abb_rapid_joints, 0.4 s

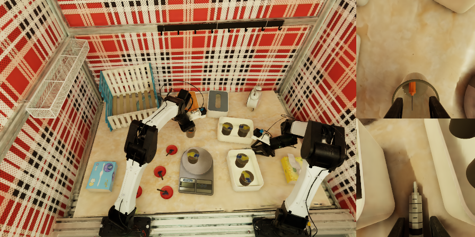R joints -17 121 72 -52 -45 -94, 352 -288 16, 9 71 -70, 96 -25 -13, 29. L joints -26 135 117 -56 16 43, 453 34 68, 12 -38 -92, -94 -33 1, 30. Camera -128 67 885, 62 3 -79, 1 -100 -3
T_ROB_R: MoveAbsJ [-16.7,121.2,72.4,-51.8,-44.7,-94.0], vmax, fine, tool0;
T_ROB_R: g_MoveTo 28.8;
T_ROB_L: MoveAbsJ [-25.6,135.2,117.2,-55.8,16.4,43.3], vmax, fine, tool0;
T_ROB_L: g_MoveTo 30.0;

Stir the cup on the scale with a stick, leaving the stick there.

T_ROB_R: MoveAbsJ [-16.7,118.6,74.2,-57.8,-44.3,-93.6], vmax, fine, tool0;
T_ROB_R: g_MoveTo 29.5;
T_ROB_L: MoveAbsJ [-25.5,134.3,119.6,-60.2,16.7,43.0], vmax, fine, tool0;
T_ROB_L: g_MoveTo 30.2;
